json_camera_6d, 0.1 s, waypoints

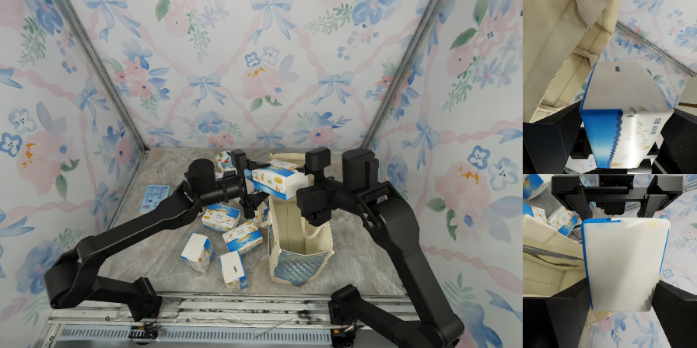R 94 17 593, -60 -22 77, -12 -93 -35, 52. L 19 12 634, 92 -24 31, -12 -93 -35, 74. Camera 867, 1 -63 -77
{"right": {"position": [0.094, 0.017, 0.593], "rotation": [-0.793, 0.302, -0.529, -0.118, -0.929, -0.352], "gripper": 0.052}, "left": {"position": [0.019, 0.012, 0.634], "rotation": [-0.375, -0.282, 0.883, -0.124, -0.929, -0.349], "gripper": 0.074}}

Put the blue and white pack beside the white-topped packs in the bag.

{"right": {"position": [0.094, 0.017, 0.592], "rotation": [-0.796, 0.299, -0.527, -0.115, -0.929, -0.352], "gripper": 0.011}, "left": {"position": [0.019, 0.014, 0.634], "rotation": [-0.378, -0.276, 0.883, -0.118, -0.932, -0.342], "gripper": 0.086}}
